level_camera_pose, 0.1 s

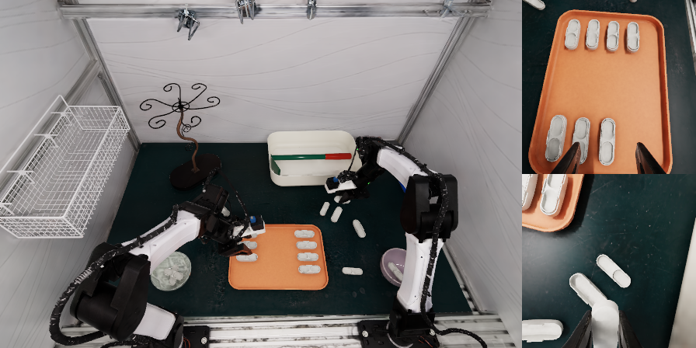R 284 784 560, -42 91 -4, -23 -7 97, 23. L -34 759 372, 64 77 3, 6 0 -100, 51. Camera 865, 1 76 65, 100 -1 0
R571696390458591496477493597023 L491690343564577503506500400051

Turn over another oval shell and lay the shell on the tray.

R562687384442581498482489598017 L494686342574567503504500400052
